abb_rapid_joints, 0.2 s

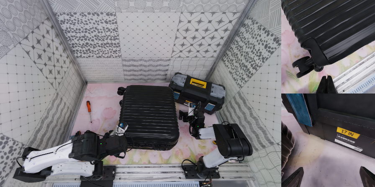R joints 1 91 21 45 0 1, 381 -296 66, 89 1 -46, 1 -100 -1, 92. L joints -81 51 66 -82 -30 -39, 114 160 249, 52 -26 -81, -54 -84 -8, 0. Camera -104 58 895, 62 -1 -78, -1 -100 0
T_ROB_R: MoveAbsJ [1.0,91.5,20.8,45.1,0.2,0.7], vmax, fine, tool0;
T_ROB_R: g_MoveTo 92.4;
T_ROB_L: MoveAbsJ [-81.4,50.7,66.1,-81.6,-30.3,-39.4], vmax, fine, tool0;
T_ROB_L: g_MoveTo 0.0;

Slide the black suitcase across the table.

T_ROB_L: MoveAbsJ [-81.6,49.6,65.4,-82.7,-32.5,-40.5], vmax, fine, tool0;
